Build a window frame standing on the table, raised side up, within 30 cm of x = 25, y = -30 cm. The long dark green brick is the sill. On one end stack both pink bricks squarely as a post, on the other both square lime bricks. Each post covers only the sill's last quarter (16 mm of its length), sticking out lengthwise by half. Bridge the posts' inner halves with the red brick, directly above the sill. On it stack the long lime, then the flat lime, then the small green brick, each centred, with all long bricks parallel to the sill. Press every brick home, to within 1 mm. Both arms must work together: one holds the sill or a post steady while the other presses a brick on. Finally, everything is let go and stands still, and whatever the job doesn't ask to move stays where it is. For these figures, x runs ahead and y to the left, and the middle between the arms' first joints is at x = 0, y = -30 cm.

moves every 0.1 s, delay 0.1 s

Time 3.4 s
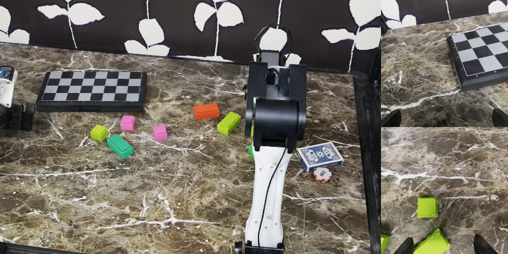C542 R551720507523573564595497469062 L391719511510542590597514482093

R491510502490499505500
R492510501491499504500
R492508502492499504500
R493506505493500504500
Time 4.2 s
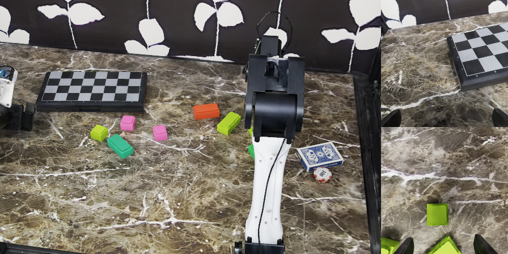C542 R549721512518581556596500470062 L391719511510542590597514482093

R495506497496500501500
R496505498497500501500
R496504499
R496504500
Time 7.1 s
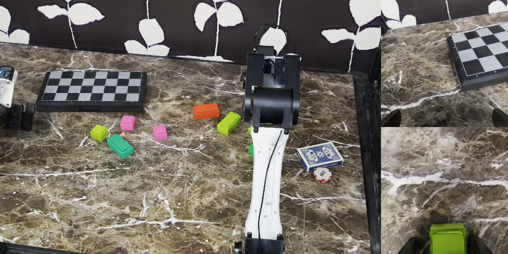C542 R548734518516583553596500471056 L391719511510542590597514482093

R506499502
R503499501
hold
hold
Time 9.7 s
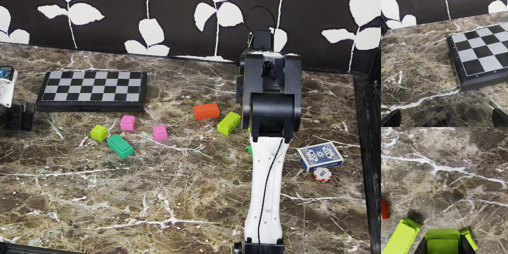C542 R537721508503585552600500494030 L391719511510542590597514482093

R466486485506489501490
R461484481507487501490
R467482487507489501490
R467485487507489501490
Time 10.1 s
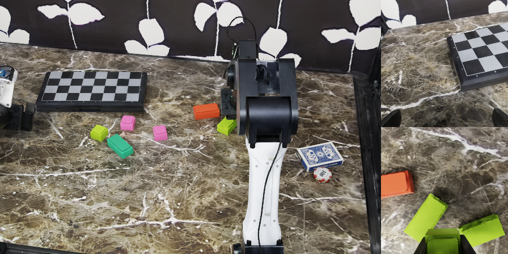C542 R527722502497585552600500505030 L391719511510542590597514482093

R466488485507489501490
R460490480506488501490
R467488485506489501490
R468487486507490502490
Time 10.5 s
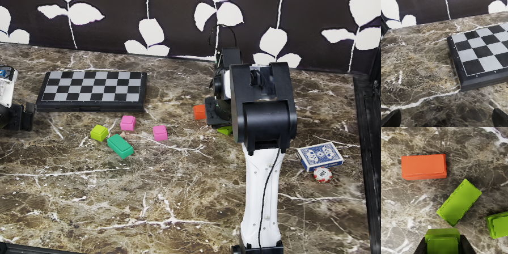C542 R516723496491585552599500517030 L391719511510542590597514482093

R467488484507489502490
R461490479506488502490
R466489484506489502490
R467489485506490502490
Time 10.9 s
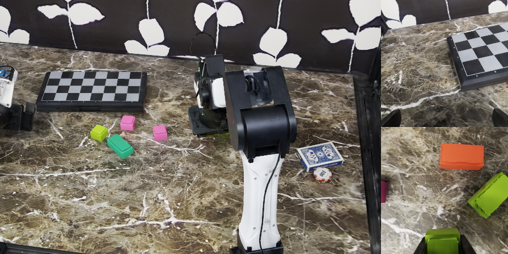C542 R506723490485585551596500528031 L391719511510542590597514482093

R467490483506490502490
R461491479506488502490
R468490483505490502490
R470490485506491503490
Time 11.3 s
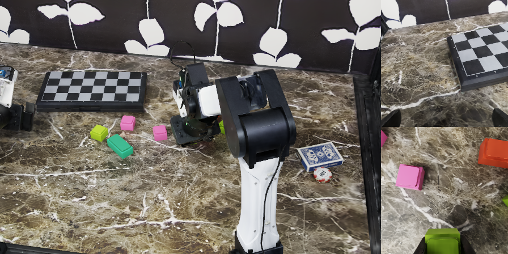C542 R495724483479584549592500539031 L391719511510542590597514482093

R469491483505491503490
R463492478505489503490
R468491482505491503490
R469491483505491503490
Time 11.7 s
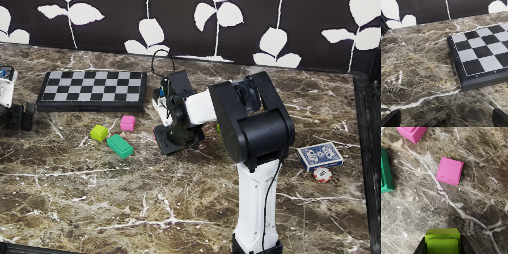C542 R485725477473584547587500549031 L391719511510542590597514482093

R469491483505491503490
R463492479505489503490
R470492483505492503490
R471493483504492503490
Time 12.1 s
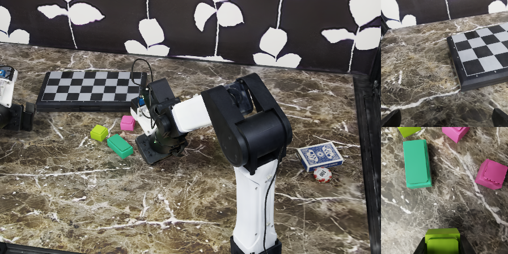C542 R474725471467583544580500560031 L391719511510542590597514482093

R469494482504492504490
R464495478504491504490
R471496482503493503490
R473499483502494503490
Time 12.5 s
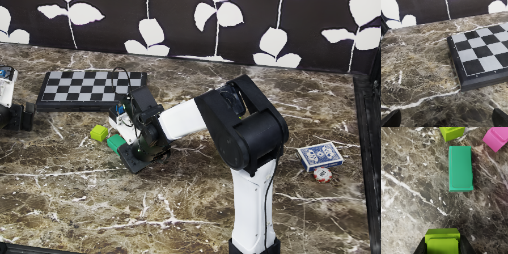C542 R463725465460582541573500569031 L391719511510542590597514482093

R475501485502494502490
R473501485502494502490
R475500487502495502490
R480496493503497503490
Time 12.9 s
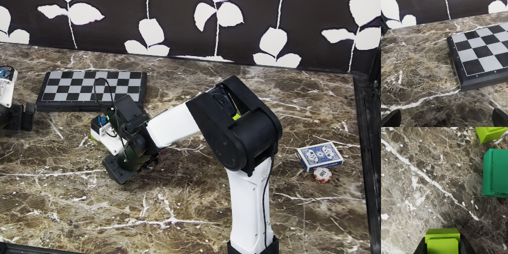C542 R456727458458583537566501575031 L391719511510542590597514482093

R483496498503498503490
R485496500504499504490
R487497501503499504490
R488497500503500503490
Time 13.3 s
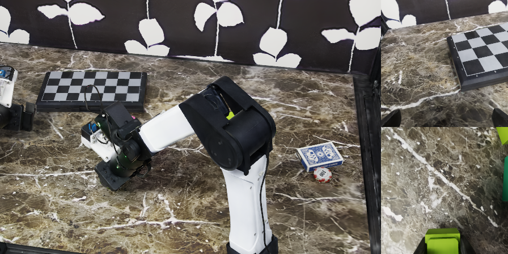C542 R453729456456583535564501577031 L391719511510542590597514482093

R489498500503500503490
R490497500503500503490
R492498502503501503490
R495499503503501503490
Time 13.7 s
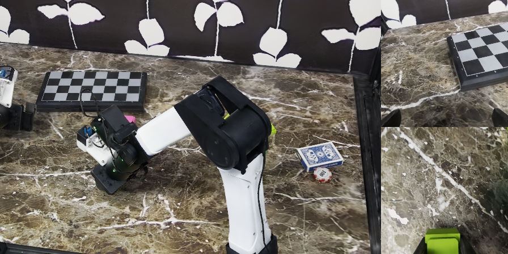C542 R451730456455582535562501578031 L391719511510542590597514482093

R496499503503501503490
R497498502502501503490
R498498501502501502490
R499498501
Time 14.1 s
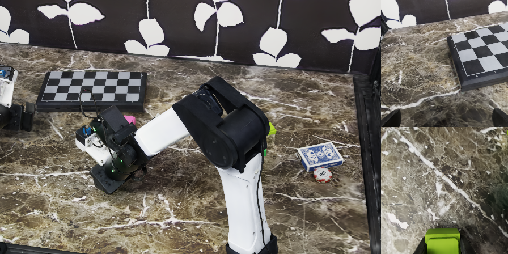C542 R450730456455582536562500578031 L391719511510542590597514482093

R499499500
hold
hold
R501503499
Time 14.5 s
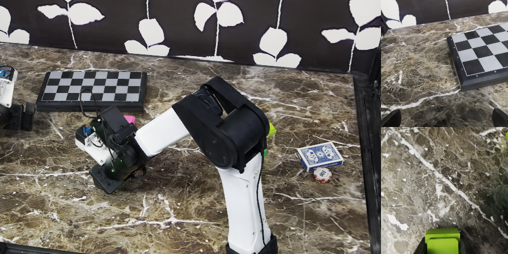C542 R450730457454581537563500578031 L391719511510542590597514482093

R501506498499501499490
R501508499
R501509499498501498490
R501508499
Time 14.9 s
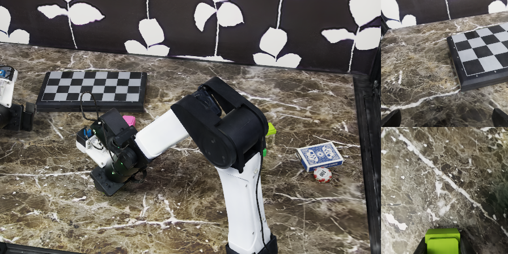C542 R450732456455582536563500578031 L391719511510542590597514482093

R501505499
R500502499
hold
R500502499499500499514
R501502499499500499514
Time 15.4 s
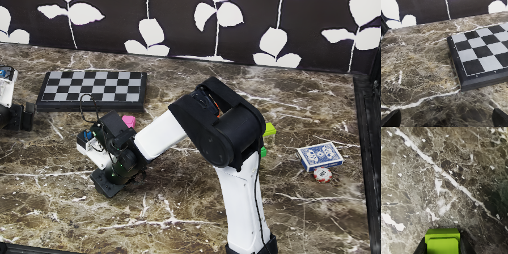C542 R450733456455582536563501577031 L391719511510542590597514482093

R501502500499500499512
hold
hold
hold
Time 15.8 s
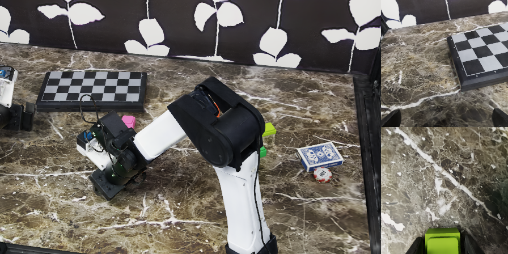C542 R450733456456582536563501577043 L391719511510542590597514482093

R502494499500500500516
R504489497500500500515
R507474496501500501508
R509460494
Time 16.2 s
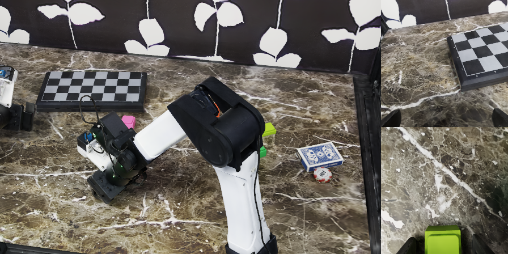C542 R451733455457584534563501577058 L391719511510542590597514482093

R511455503505501505500
R512458513507503508500
R515475525510505512510
R520489533513506515510
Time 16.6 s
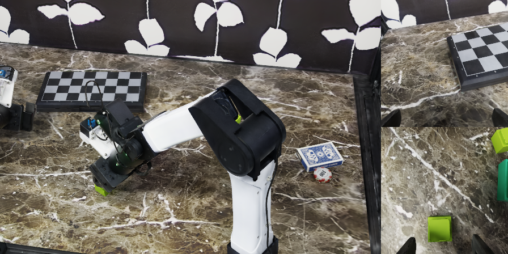C542 R454722457453579541566500575062 L391719511510542590597514482093

R520496536516506517505
R512490537519504519500
R501481534519501518500
R498480531518500516500
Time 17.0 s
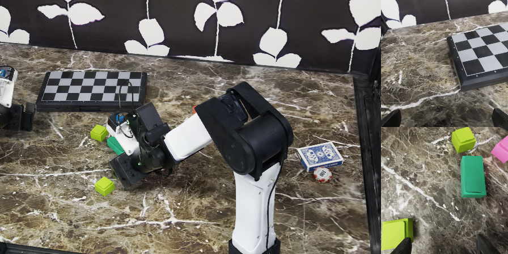C542 R463725467450568553573501568067 L391719511510542590597514482093

R498483526516500514500
R500486521514500512500
R501489518512500510500
R501488515511499509500
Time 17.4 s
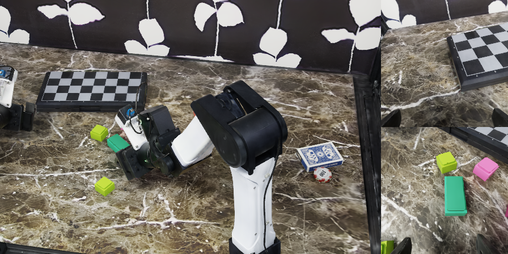C542 R464724473445557561575501566067 L391719511510542590597514482093

R500488512509499508500
R501489510508499507500
R501490509508499506500
R503492509508500506500
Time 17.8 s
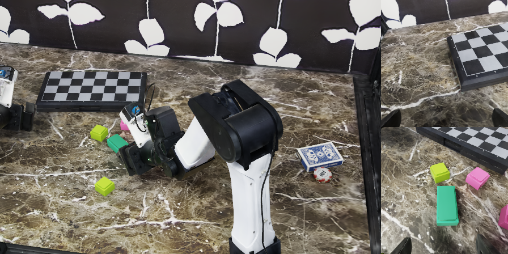C542 R465723476443550565576501565067 L391719511510542590597514482093

R503494508507500505500
R502493506506499504500
R500492504505499504500
R500492502504498503500
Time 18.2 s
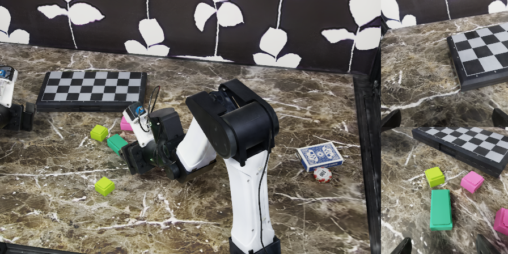C542 R466723478443546568577501564067 L391719511510542590597514482093

R500494501503498502500
R501496500503498502500
R501496500503499502500
R501497500
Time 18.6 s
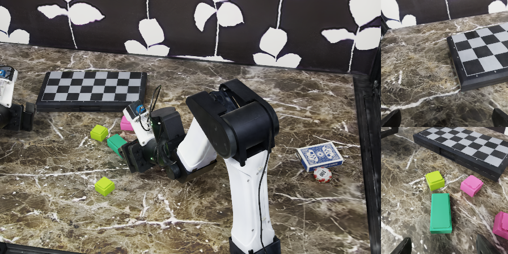C542 R466722478442544568576501565067 L391719511510542590597514482093

R500498500
hold
hold
hold
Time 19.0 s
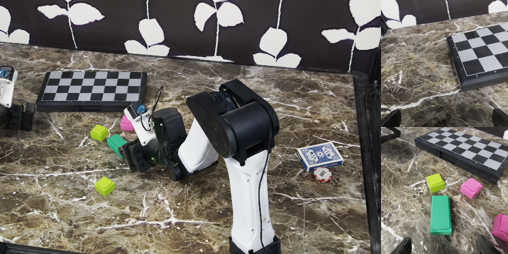C542 R465721479441542568576501565067 L391719511510542590597514482093

hold
hold
L503500500499503500463
L506500499499507500463
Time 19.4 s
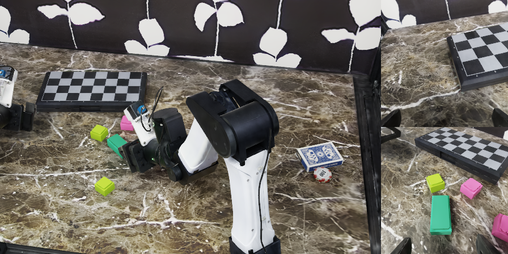C542 R465722479441543568576500565067 L391719511511542590597514482076

L513501499498514499481
L518500499497521499500
L522499499496525500500
L526498499496529500500
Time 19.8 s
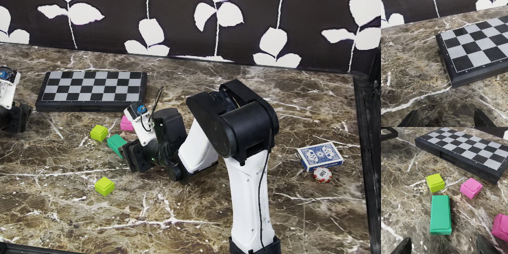C542 R465722479441543568576500565067 L395720511524545586594512468057

L529498498496530500500
L529501495496531500500
L529504494495532501500
L528506492494532501500
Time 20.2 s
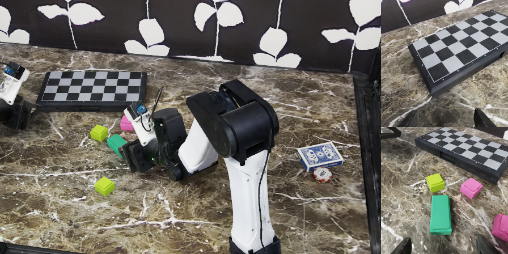C542 R465722479441543568576500565067 L402719511546547575582511443057

L528505491494532501500
L527505490494532501500
L527506488493532501500
L526507487493531501500
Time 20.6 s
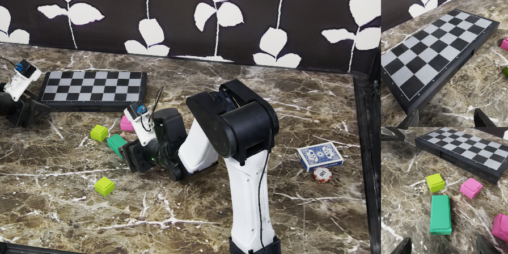C542 R465722479441543568576500565067 L410719511564551557562510422057

L525507485493531502500
L526507483493531502500
L526507482493532502500
L527507480492532501500
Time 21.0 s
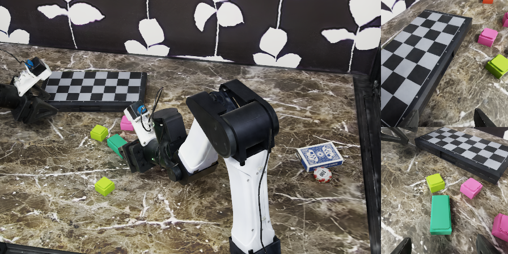C542 R465722479441543568576500565067 L416720512574556536538509408057

L526506479492532501500
L525506477492532501500
L524504476492531501500
L524504475491531501500
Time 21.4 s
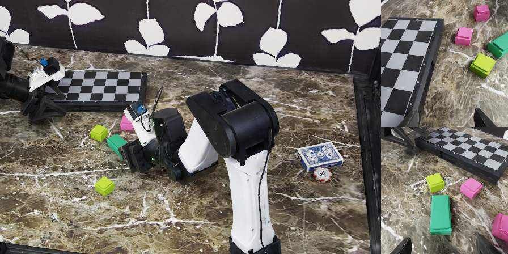C542 R465722478441543568576500565067 L423721512579560513509509401057

R492507506 L521503474491528501500
R486514510 L517502475491524501500
R481515514 L512501475491519500500
R480504516503501502500 L508500478491515500500
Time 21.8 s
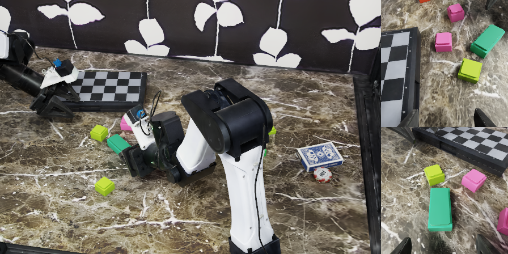C542 R465730479442548566576501565067 L429722510577563493484508402057

R482491513505501503500 L505500481491510500500
R485489513505501504500 L506501482492511501500
R488492512505501504500 L507501483492512501500
R489496512504501504500 L507502485493512501500
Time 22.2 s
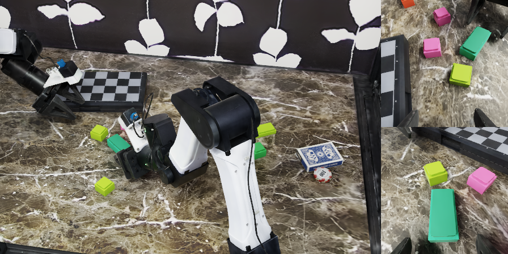C542 R462731482442547567576500565067 L431722509575564484474507404057

R489497510504501503500 L506502484492512502500
R489494510504501504500 L504502483492511502500
R489493510504500504500 L505501484492511502500
R490496508503500503500 L505501483491511502500
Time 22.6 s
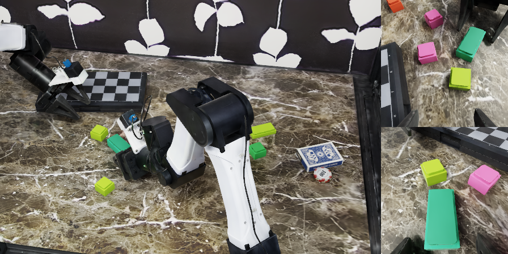C542 R461734484442546567576500565067 L434722509572565476464507407057

R491496506503500503500 L504501484491508502500
R493496504502500502500 L501501484491505502500
R494496503 L498501484491503501500
R494496503 L498500486492502501500
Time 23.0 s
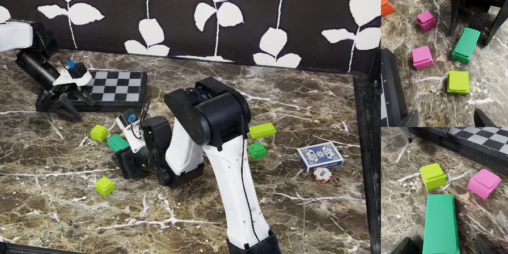C542 R460733485442545568576500565067 L435722508570566472458505409057

R494497503 L498500488492502501500
R494497503 L498500489492501501500
R494497502 L499500490493501500500
R496497501 L499500491494500500500
